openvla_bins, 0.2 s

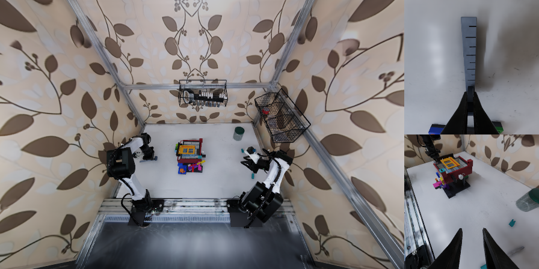R 260 160 747, -64 -3 77, 62 -61 50, 34. L -397 191 959, 2 65 76, -16 -75 64, 8. Camera 896, -2 -64 -77

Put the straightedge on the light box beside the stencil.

128 128 128 128 128 128 91 127 129 127 128 128 129 0
